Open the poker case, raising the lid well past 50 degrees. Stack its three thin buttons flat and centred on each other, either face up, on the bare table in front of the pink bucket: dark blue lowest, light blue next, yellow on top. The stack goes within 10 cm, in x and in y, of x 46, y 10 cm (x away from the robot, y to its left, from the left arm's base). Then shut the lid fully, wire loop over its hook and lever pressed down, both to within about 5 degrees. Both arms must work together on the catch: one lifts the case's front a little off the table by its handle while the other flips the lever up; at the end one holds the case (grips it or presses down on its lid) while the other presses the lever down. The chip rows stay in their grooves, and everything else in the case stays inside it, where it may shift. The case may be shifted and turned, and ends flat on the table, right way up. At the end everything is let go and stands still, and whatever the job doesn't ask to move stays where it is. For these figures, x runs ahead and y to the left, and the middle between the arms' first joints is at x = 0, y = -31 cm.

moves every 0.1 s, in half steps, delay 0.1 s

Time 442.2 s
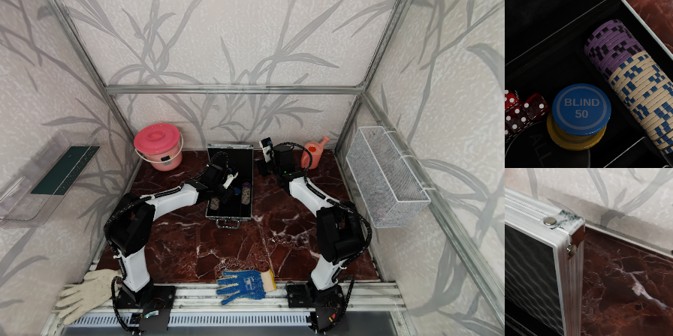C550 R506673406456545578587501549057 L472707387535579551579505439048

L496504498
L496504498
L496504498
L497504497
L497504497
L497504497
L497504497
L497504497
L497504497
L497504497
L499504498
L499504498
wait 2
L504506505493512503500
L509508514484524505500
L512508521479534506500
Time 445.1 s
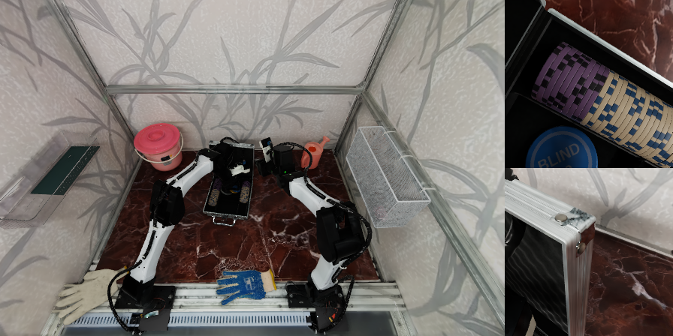C550 R506673406456545578587501549057 L479713397540591505538488408048

L502514496494502499500
L506508498
L504500499
L504496499
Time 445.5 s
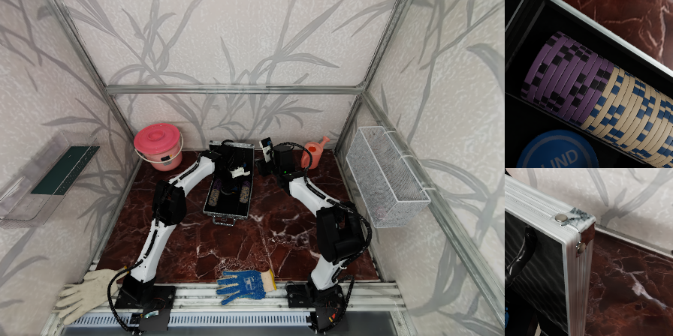C550 R506673406456545578587501549057 L478716397539592502537486408048

L504496499
L504494499
L504494499
L504494499
L504494499
L503496497
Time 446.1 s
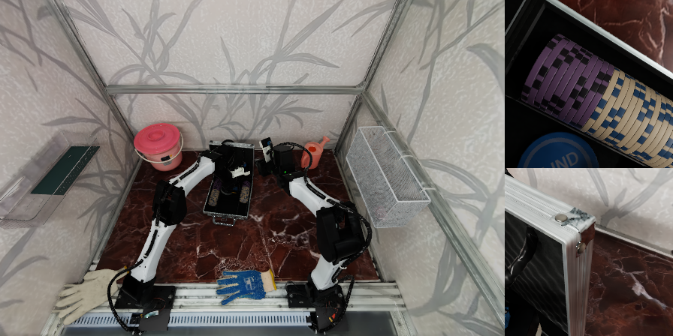C550 R506673406456545578587501549057 L479716397540592502537486408048

hold
hold
hold
hold
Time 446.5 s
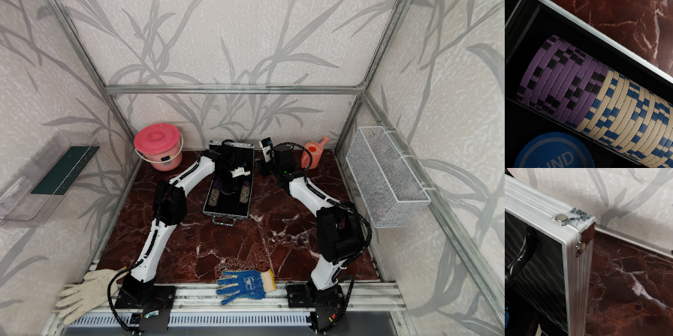C550 R506673406456545578587501549057 L479716396540592501537485408048

L497492500507488499500
L493486498514476499500
L487474497522466498500
L484450505530458499500
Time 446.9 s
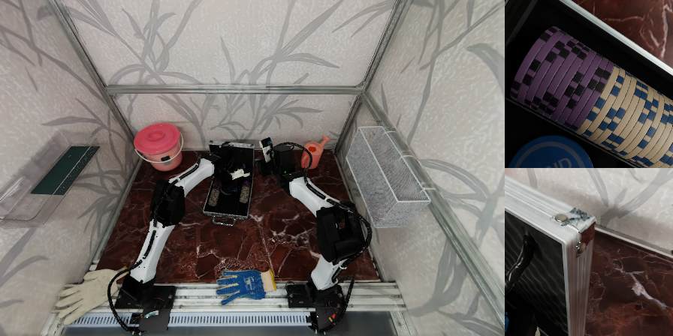C550 R506673406456545578587501549057 L478718395541591504541486410048

L484448513533454499500
L485446517534450498500
L488442520537450498500
L488436523540450496500
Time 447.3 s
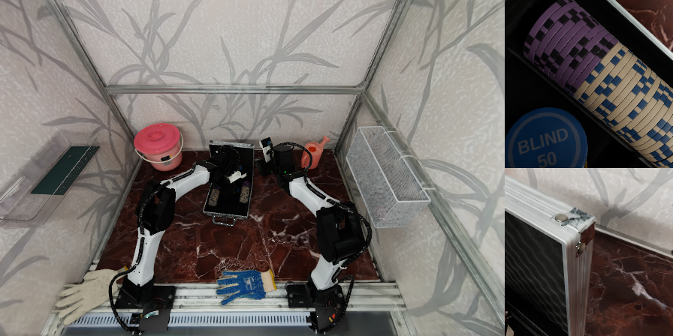C550 R506673406456545578587501549057 L476716392538591517554493416048

L491440528535460495500
L493446529526472494500
L493454529520482496500
L492462519516486497500
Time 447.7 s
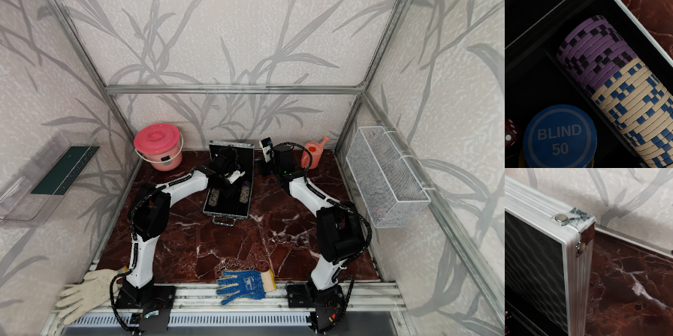C550 R506673406456545578587501549057 L476713393534588533567502426048

L492464512513490497500
L492466512512490498500
L492468509510494500500
L496476508507496499500
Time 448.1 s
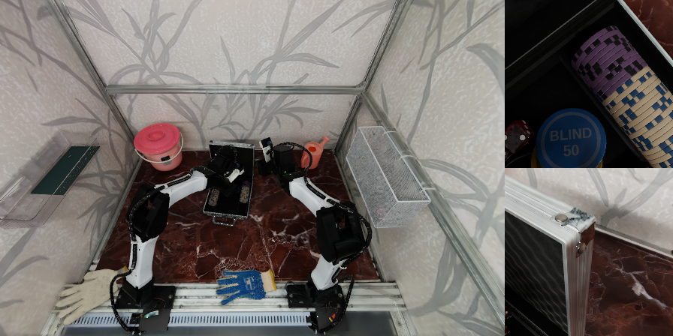C550 R506673406456545578587501549057 L475711395533586537570504429048

L497488503
hold
L499508496
L500506497
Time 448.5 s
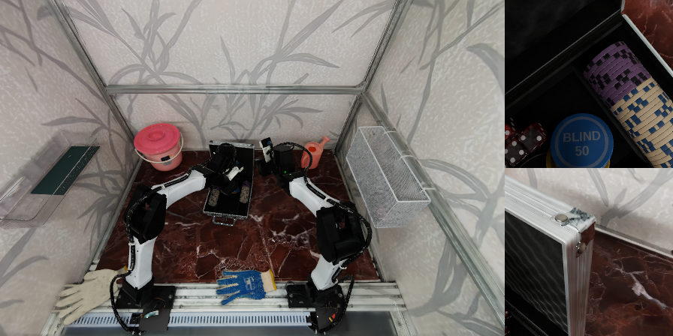C550 R506673406456545578587501549057 L475708396533585541571506430048

L500504497
hold
hold
L500504497
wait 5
L503512503503494500508
L505520506506490498508
L509524508507488497505
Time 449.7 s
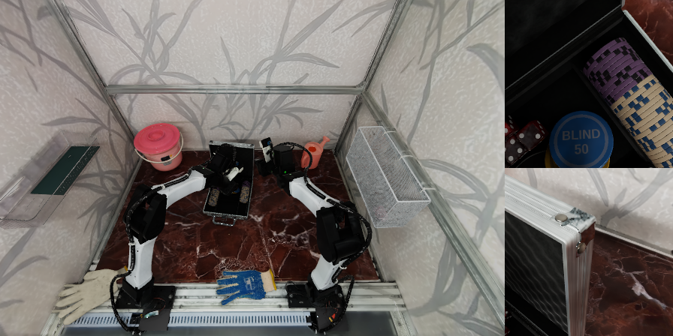C550 R506673406456545578587501549057 L474709395533585541572506431053

L512512511507490497500
L512506518509490495493
L511508520509490495493
L510516518509490495500
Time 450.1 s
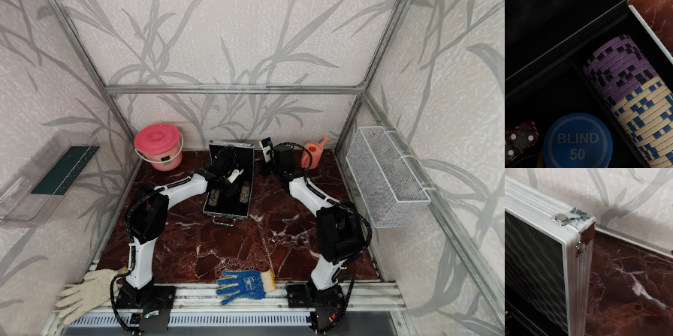C550 R506673406456545578587501549057 L475711395531584544575507434051

L511524514507488497500
L511524514507490497500
L510520512506492498500
L506518511503494497500
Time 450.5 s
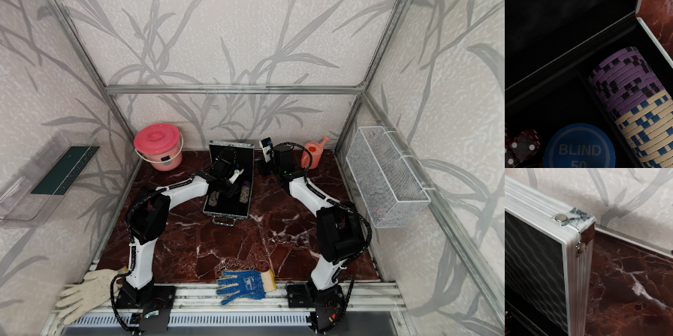C550 R506673406456545578587501549057 L476712396531582548577508437049

L503518510
L503520507
L502520506
L503520503
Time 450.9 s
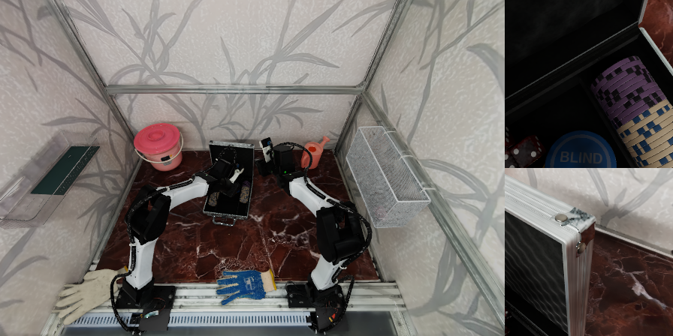C550 R506673406456545578587501549057 L476712397531581550579508439049

L501518502
L500510500
hold
hold
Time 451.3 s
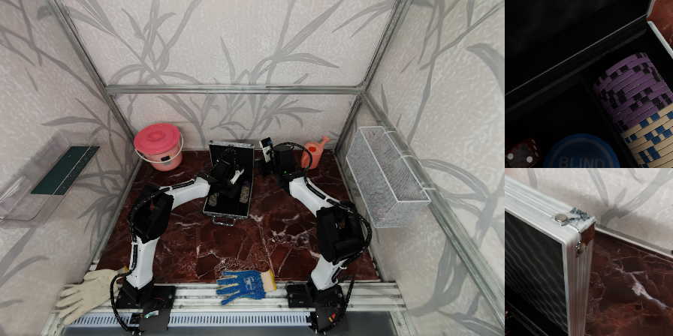C550 R506673406456545578587501549057 L476715398530581550579508439049

hold
L502506499
L503514500
L501516502
L501520502
